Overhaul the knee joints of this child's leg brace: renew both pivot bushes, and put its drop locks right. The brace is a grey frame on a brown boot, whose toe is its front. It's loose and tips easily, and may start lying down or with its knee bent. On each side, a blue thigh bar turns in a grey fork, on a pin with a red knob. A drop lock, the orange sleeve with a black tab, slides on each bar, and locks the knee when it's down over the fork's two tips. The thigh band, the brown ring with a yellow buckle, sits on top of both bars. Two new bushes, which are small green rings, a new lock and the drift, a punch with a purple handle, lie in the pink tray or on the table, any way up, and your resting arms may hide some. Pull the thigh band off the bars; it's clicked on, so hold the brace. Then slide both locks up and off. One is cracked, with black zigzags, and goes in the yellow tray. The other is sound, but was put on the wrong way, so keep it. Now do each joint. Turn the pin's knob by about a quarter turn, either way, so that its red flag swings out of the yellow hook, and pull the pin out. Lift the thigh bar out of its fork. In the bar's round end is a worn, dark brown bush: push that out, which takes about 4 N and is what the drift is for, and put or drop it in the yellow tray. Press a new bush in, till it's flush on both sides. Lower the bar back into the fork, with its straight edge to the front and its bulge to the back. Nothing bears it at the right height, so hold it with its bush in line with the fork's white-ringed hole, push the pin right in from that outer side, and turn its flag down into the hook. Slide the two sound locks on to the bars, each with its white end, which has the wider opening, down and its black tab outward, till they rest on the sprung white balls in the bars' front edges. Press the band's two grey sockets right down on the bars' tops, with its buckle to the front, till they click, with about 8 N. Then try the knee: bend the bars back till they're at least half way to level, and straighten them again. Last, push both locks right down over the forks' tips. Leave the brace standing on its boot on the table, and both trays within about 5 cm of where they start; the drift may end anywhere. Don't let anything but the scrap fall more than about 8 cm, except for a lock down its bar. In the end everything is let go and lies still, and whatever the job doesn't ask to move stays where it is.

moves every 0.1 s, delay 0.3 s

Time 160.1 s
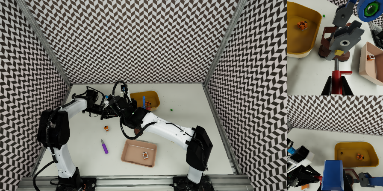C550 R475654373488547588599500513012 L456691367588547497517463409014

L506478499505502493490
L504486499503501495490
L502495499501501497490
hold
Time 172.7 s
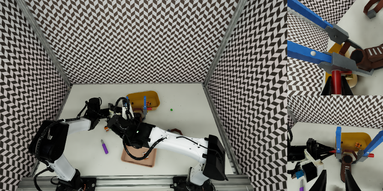C550 R478655351486548587599501515028 L468686373589527537500580441014

L498499500529499500490
L496499500529498500490
L496499499526498500490
L495499499524497499490
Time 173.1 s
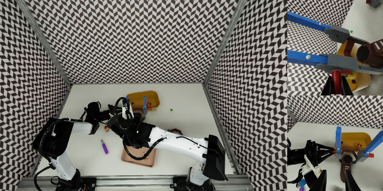C550 R478655351486548587599501515028 L468686373589516542500594465014

L496499498516497499490
L496499498510498499490
L497500498505498499490
L497500498503498499490
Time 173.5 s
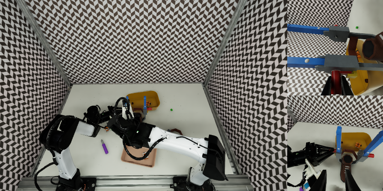C550 R478655351486548587599501515028 L468686373590504544499600493014

L497500498502498499490
L497500498
L497500498500498499521
L498500499500499499521
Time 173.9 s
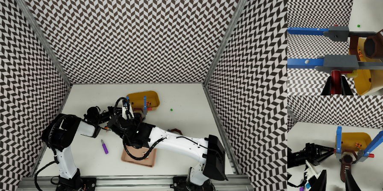C550 R478655351486548587599501515028 L468686374590502544498600499014

L499500500499499499517
L499502501
L499505500496499500500
L500505500497500500500
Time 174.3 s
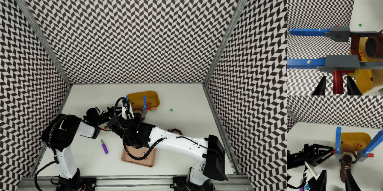C550 R478655351486548587599501515028 L468686373589500545499600501033

L494504500
L489503501
L486503501
L489502500
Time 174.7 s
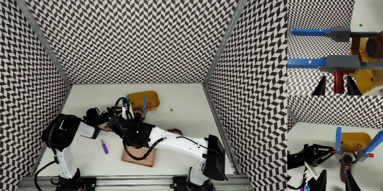C550 R478655351486547587599501515028 L468685373589500545500600501033

L492501498
L493500497
L491500497
L491499498
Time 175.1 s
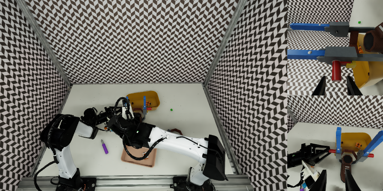C550 R478655351486547587599501515028 L464686374588501547500600499033

L492498498
L495497498
L498497498
L500497498
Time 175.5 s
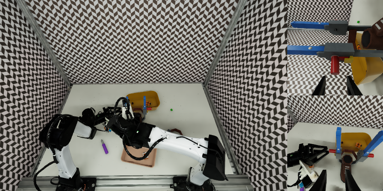C550 R478655351486547587599501515028 L461687373588501547500600499033

L500497498
L500497499
L500497499
L500497499
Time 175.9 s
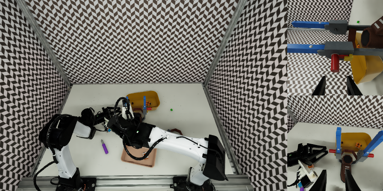C550 R478655351486547587599501515028 L460687373589501546500600499033

L499497499
L499497500
L499497500
L500498500
L500498500
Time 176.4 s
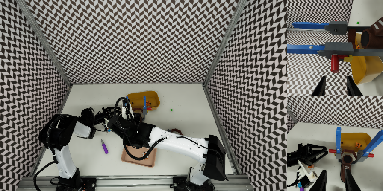C550 R478655351486547587599501515028 L460687373589501546500600499033

L500498500
L500498500
L500498500
L500498500
L500498500
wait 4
R508501503505496496508 L496494495495495496500
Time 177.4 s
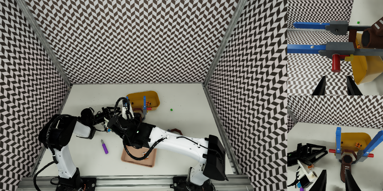C550 R478655351486547587599501515028 L460686373589500546500600499033

R515503506510492492508 L492489491491491491500
R522504508514489489505 L490483488487487487500
R520497512517487489500 L491479491486484484500
R518494515519485490500 L494477492484482483500
R516493516520483489500 L498477493483482482500
R516493516520482489500 L500477494483481482500
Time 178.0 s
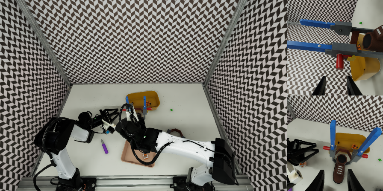C550 R484659350484542589597490522035 L458684368585499552507599491033

R514492516521482489500 L501482497481480482500
R513491515522481489500 L504488498478479482500
R512492514522480488500 L505491500477478482500
R512492514523479488500 L507494501476477483500
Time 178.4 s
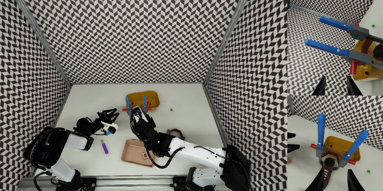C550 R494662354477531592591473531035 L459674362577492564525595482033

R512490513523478488500 L507496502476476484500
R510491512524477488500 L509498503475476484500
R508491511524476488500 L511495504477475484500
R506492510525476488500 L513491505478475484495
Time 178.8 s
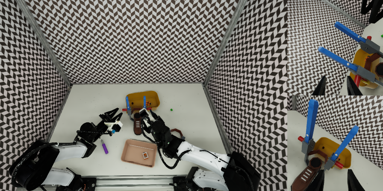C550 R502665359470522593583458537035 L465667358567489574543586473033

R505494509525475487500 L513491504479475484495
R503498508524475487500 L513491504479475484500
R502498507524475486500 L514492502479475485500
R499498505525474486500 L516495501479475486500
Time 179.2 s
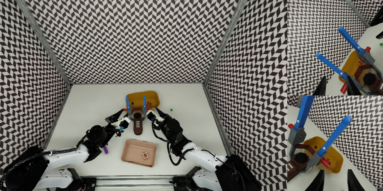C550 R512669365457510590568439540035 L474663354551498586563569464031

R499498504525475486500 L518502501479476487500
R498500503525475486500 L519508500479476488500
R497499503526475486500 L519510499479477489500
R495498505527476486500 L518510498480478489500
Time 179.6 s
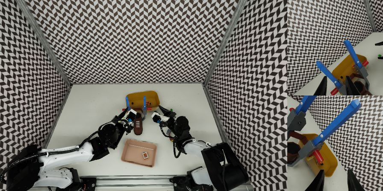C550 R516672369445504584554426539035 L481655353537504593579551466029

R494497506527477485500 L516511498480478490500
R491501505526477485500 L514514497481479491500
R490505504525478484500 L513518496481480492500
R489510504522480485500 L508521496482481494500
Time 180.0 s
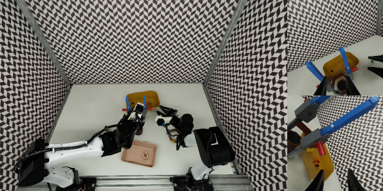C550 R518677372429498571535412533035 L492651353521518596593527475029

R489512502519482486500 L504522496484483496500
R490512502515485489500 L500522495487485499500
R492512501511488491500 L496521495490488501500
R493513501508490492500 L496518496492490503500
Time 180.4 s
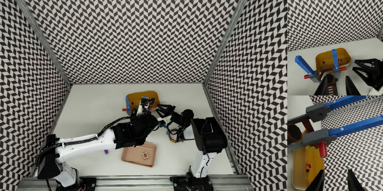C550 R515678374418495558520404519035 L499649353511531594599509485029

R493514501506491493500 L497516497493491503500
R492516502504492494500 L500513498494492503500
R492519502502492494500 L501514498494493503500
R494518502500494495500 L500515498494495505500
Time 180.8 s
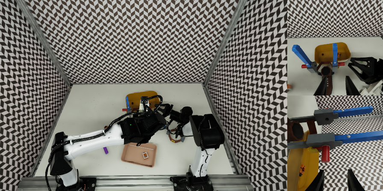C550 R512679374412494547508400504035 L500652353503542591600499497029

R495515501499495497500 L499514498496497506500
R496514500497495498500 L498514498497499507500
R497513500496496498500 L498513498498500507500
R497512501496496499500 L499512499498500507500
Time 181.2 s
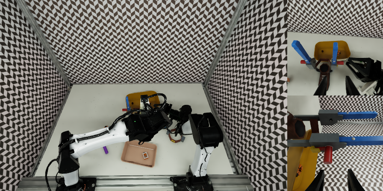C550 R511680375410495543504400497035 L501652353499546589600494504029

R498511501496497499500 L499511499499500508500
R498510500496497499500 L500511499499500507500
R499507499497498499500 L500507500500500505500
R499504499 L500502500500500503500
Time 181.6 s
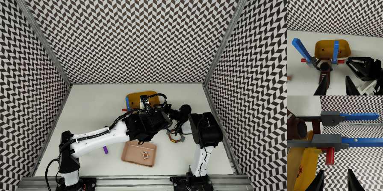C550 R510681375409496541503400498035 L500653353498547588600495505029

L499497500
L500496500
L500497500
L500498500
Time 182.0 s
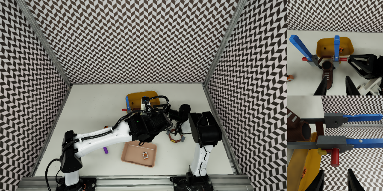C550 R510683375408498540502400500035 L500656353496549587600500505029

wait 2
R492499500502500501500
R484499500504500501500
R479498500506501501500
R479495501508502501500
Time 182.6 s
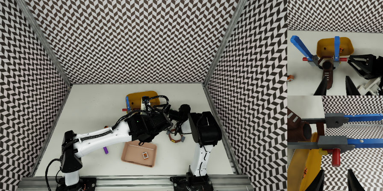C550 R510684375408499539502400501035 L500655352496549587600500505029

R489493504508504501500
R497492506507504501500
R502493506505504501500
R502493505505503501500
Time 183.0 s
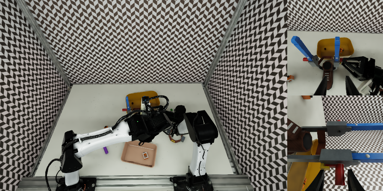C550 R502685373407498536502400499035 L500655352496548588600500505029

R502493505505503501500
R502493504504503501500
R501494504504503501465
R501495503503502501465
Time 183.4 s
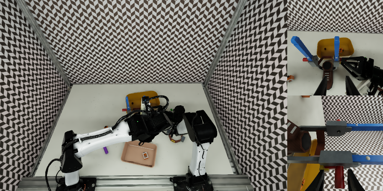C550 R502685373407497537502400497035 L500655353496548588600500505029

R500497501501501500485
R500500500499500500487
R500500500499500500487
R500500500499500500487
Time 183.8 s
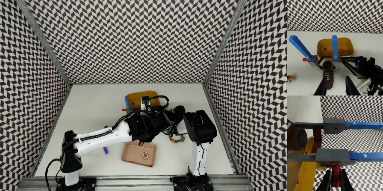C550 R502683374408495539503400493014 L500655353496548588600500505029

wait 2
R500501500492500500490
R500501500485500499490
R500501500478500499490
R500501500473500499490
R501501501471500499490
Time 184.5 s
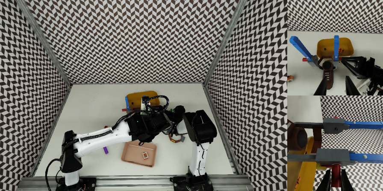C550 R502683374408495539503400495014 L500655353496548588600500505029

R502502501469501499490
R502502500468501499490
R502503499468501499490
R502503499468501499490
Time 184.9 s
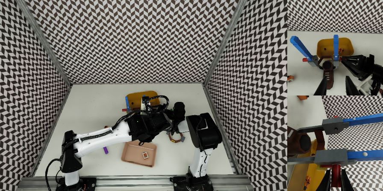C550 R502683375408506539501401517014 L500655353496548588600500505029

R503503497468501499490
R502504495467502500490
R501505492466503500490
R501505491466504500490
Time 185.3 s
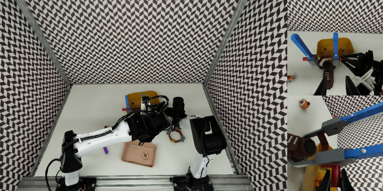C550 R502683376409517537500409542014 L500655353496548588600500505029

R502505492466505500490
R502505492467506500490
R502505492467506500490
R503505491467507500490
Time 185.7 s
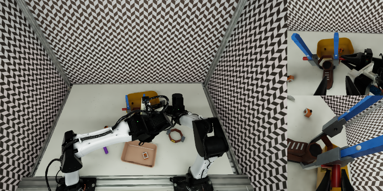C550 R502683376409526533500422562014 L500655353496548588600500505029

R503505491466507500490
R504505491466507501490
R505505492466508501490
R505504493467508502490
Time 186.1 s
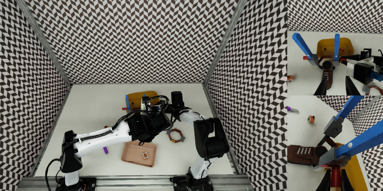C550 R502683376411536528504444583014 L500655353496548588600500505029

R504504493467507503490
R503504492467506504490 L499507509501503500500
R503505492467506505490 L498513519501506500500
R503505492468506505490 L497519528501510499500
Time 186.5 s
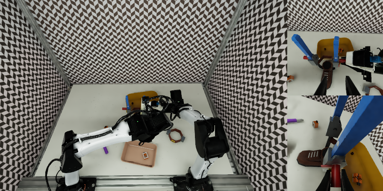C550 R502683375412543523510469595014 L500655353496548588600500505029

R503505492470505505490 L498511534501513495500
R504505492476504505490 L503495525502512491500
R504505493483502504490 L510490522503513490500
R504505493487501503490 L513490519503513490500
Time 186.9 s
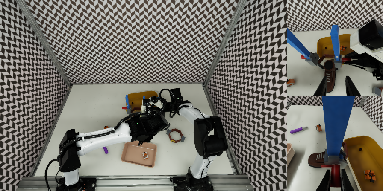C550 R502684374413546518515490598014 L499664356495549587600508501029

R504505494489501503490 L511495517502512492500
R504505494490501503490 L508494518502509493500
R504505494491500503490 L508490516502508492500
R504504495492500502490 L509489513502506492500
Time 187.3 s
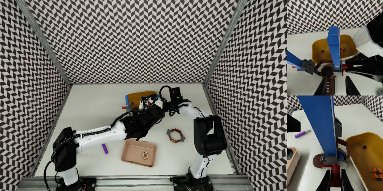C550 R502684374413546515518502598014 L498669363504549587599506492029

R503504495494500501490 L507492510501505493500
R501504495496500500490 L507493509501504494500
R500503496 L506496510500504495500
R499504496 L506498511500503495500
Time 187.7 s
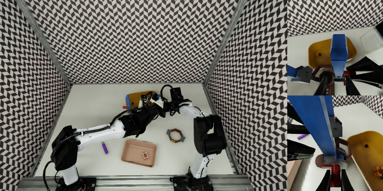C550 R503684374412545513519508598014 L498671368510548587599505486029

R499504496 L506500511500503496500
R499504497 L507500509500502496500
R500503497 L507500506500502496500
R500503497 L507499505500502496500
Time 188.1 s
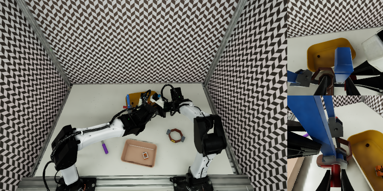C550 R503684374412545513519510598014 L498670370511547587599503485029

R500503497 L507497505500502495500
R500503497 L506496505500502495500
R500503498 L506497505500502496500
R500503498 L505497504500502496500
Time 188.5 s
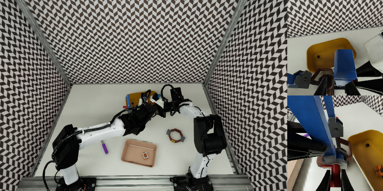C550 R503684373412545512519510598014 L498671371511547587599504485029

R500503499 L505497503500502497500
R500503499 L504497501
R501503499 L502497501
R501502500 L501497501
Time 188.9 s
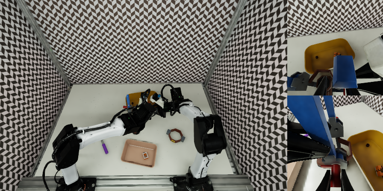C550 R503684373411545512519510598014 L499671372513547587599501484029

R501503500 L500498501
R500503499 L500498500
R500503500
R501502500
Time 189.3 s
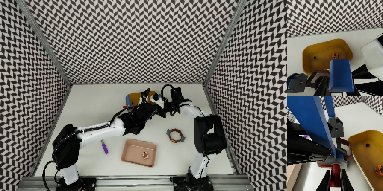C550 R503684373411545512519510598014 L500671372515547587598500483029

R500501500500500500490 L499499501
R499500501501500501490 L498498502
L498499502
L498499502
L499500501500500501471
L500500500500500501471
L500500500500500501489
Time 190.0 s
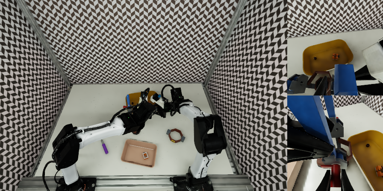C550 R504684373411544512519510598014 L500670373515547587599499483029

L499500500500500501490
L499500499500500501490
R503501500498500500490
R506501500496500501490
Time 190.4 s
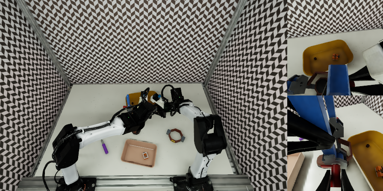C550 R503684373411544512518510598014 L500670373515547587598500483012

R510500499494500501490 L497500500
R513500498493500501490 L494500501
R516500498493500501490 L491500502
R517500498493500501490 L488500502
R515500498493499501490 L486500502
R513500499494499501490 L484500503
